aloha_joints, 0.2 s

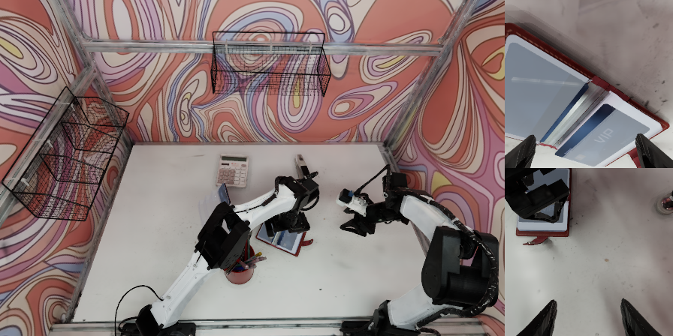R joints -10 92 57 -45 -35 -72, 316 -260 97, 25 55 -80, 91 -41 0, 60. L joints -50 143 125 -73 1 -61, 304 -66 26, -3 0 -100, 19 -98 -1, 93. Camera -115 59 891, 63 -2 -77, -1 -100 1
[-0.877, 2.501, 2.186, -1.278, 0.021, -1.056, 1.00, -0.167, 1.607, 1.003, -0.780, -0.618, -1.259, 0.64]

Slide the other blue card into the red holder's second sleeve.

[-0.887, 2.423, 2.104, -1.261, -0.015, -0.803, 1.00, -0.172, 1.606, 1.004, -0.778, -0.622, -1.262, 0.64]
